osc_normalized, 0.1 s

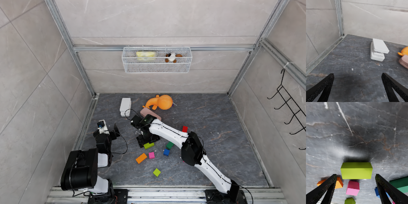R 283 102 43, 0 1 -100, 43 -90 0, 81. L 362 362 101, 94 19 -27, 23 -97 10, 94. Camera -107 66 901, 65 1 -76, 1 -100 -1

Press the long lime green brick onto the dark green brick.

[0.002, 0.000, -0.014, 0.000, 0.000, 0.000, -0.74, 0.000, 0.000, 0.000, 0.000, 0.000, 0.000, -0.99]
